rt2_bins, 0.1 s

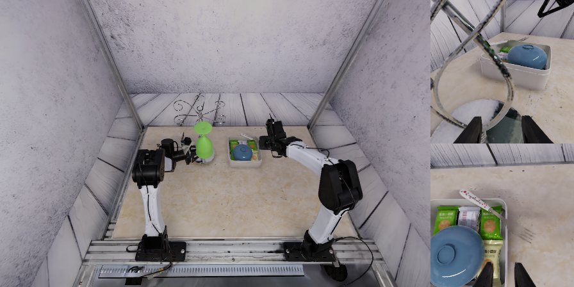R 482 -179 160, 69 4 -72, 0 -100 -5, 20. L 476 169 91, 39 -91 -15, -92 -39 2, 37. Camera -145 83 882, 65 0 -76, 0 -100 0

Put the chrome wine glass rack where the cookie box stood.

0 128 128 128 128 128 128 195 126 133 130 128 127 128 142
